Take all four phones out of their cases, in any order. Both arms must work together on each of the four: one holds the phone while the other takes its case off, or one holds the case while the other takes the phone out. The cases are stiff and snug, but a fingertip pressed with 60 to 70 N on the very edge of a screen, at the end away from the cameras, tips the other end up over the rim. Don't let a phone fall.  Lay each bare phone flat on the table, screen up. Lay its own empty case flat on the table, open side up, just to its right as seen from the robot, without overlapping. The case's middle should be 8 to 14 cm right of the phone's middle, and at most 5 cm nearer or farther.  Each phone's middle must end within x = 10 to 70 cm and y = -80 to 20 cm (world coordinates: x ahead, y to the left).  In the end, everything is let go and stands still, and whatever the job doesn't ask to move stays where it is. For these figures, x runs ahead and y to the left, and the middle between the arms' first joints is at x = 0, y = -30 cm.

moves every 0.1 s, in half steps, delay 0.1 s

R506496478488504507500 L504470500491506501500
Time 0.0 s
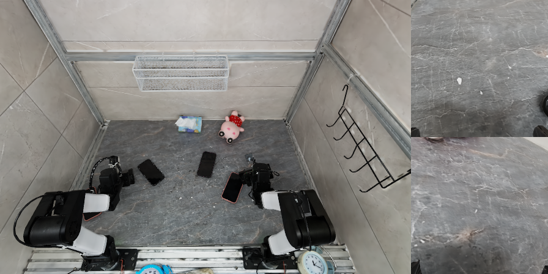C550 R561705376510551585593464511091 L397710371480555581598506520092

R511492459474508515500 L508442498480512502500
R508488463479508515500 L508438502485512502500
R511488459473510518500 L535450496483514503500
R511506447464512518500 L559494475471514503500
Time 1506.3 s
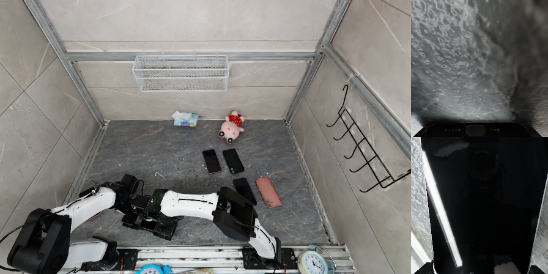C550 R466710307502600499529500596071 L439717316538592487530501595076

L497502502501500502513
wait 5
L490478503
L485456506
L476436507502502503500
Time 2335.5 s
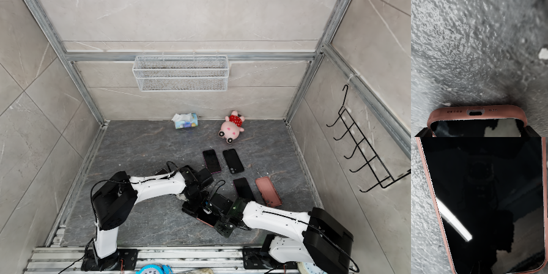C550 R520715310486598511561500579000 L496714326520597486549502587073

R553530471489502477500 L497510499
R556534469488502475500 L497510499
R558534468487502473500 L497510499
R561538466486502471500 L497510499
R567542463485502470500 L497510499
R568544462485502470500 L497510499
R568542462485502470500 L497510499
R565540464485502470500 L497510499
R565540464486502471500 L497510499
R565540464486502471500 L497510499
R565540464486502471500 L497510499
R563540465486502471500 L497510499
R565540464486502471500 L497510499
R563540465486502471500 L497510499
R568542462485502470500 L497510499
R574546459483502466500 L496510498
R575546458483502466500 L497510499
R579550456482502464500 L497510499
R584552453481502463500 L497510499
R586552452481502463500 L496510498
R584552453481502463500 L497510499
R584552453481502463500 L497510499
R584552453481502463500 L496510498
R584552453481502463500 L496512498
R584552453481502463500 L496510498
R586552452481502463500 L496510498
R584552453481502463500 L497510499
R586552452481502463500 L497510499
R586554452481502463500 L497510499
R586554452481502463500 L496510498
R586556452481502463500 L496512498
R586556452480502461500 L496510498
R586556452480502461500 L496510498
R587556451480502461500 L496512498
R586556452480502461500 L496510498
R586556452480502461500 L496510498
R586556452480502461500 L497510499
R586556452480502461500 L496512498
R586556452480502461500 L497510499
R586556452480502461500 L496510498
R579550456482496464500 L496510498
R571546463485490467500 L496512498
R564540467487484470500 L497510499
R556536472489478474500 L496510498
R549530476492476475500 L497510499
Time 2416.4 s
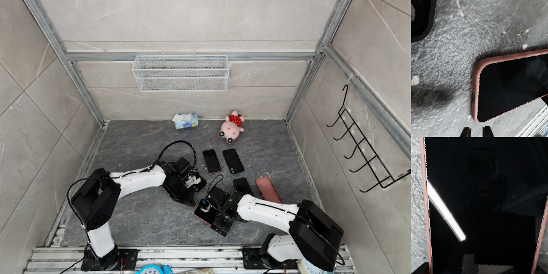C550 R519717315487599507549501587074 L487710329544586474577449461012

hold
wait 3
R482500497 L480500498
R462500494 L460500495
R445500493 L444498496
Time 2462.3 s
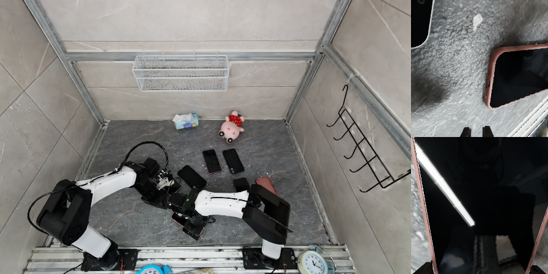C550 R495715309504600498551499586072 L457708326543586474577450462012

R497498502
R497498502
R496498500
R497498502
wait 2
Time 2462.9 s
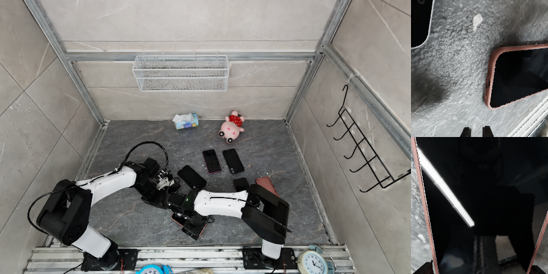C550 R494715310503600499552499586072 L457708326543586474577450462012

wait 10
R500498500501500502500
hold
hold
hold
hold
hold
hold
hold
hold
R504500500
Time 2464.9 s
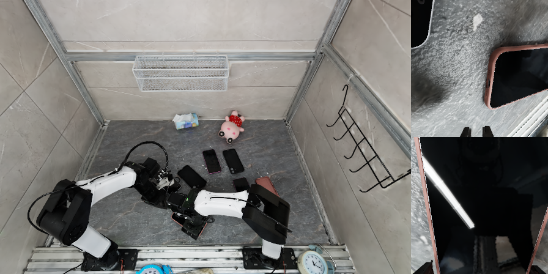C550 R494715310502600499552500586072 L457708326543586474577450462012

R506502499
R504502500
hold
hold
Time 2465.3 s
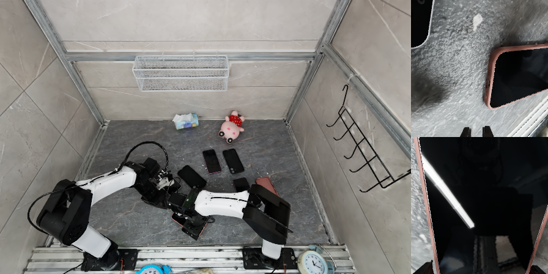C550 R494715310502600499552500585072 L457708326543586474577450462012

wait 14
R501500502
hold
hold
hold
hold
R500500500500502500500
R500500500
hold
hold
hold
hold
hold
R501500502
hold
hold
hold
hold
hold
R500504500
R500510500
R502510499
R503510498
R503514498
R505520497498500497500
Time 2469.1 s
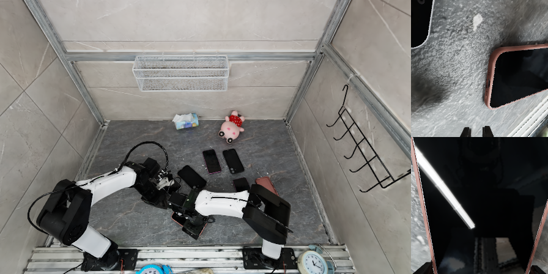C550 R494715310502600499552500585072 L457708326543586474577450462012

R507524496
R509530495497500495500
R509532495496500493500
R509532495496500493500
R509532495496500493500
R509532495496498493500
R509532495498498492500
R509532495499498494500
R509532495499498494500
R509532495498498492500
R509530495496498493500
R514532492501498497500
R518534492504498502500
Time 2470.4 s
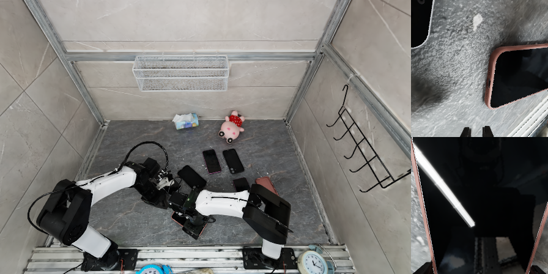C550 R494715310501600498553501585072 L457708326543586474577450462012

R524534490507498505500
R531536489509500504500
R535538489508500502500
R539540487508500498500
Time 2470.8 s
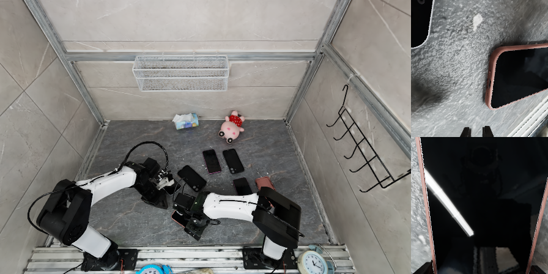C550 R495715310489599504553503585072 L457708326543586474577450462012

R540540486507500491500
R546542484504498486500
R550544482503498485500
R556548481502498483500
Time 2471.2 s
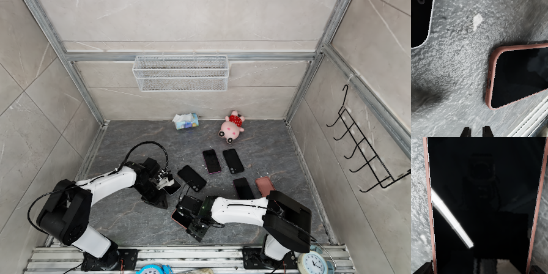C550 R495715310481598509553503584072 L457708326543586474577450462012

R558548480500498479500
R558548480498498476500
R558548480497498471500
R558548480497498471500
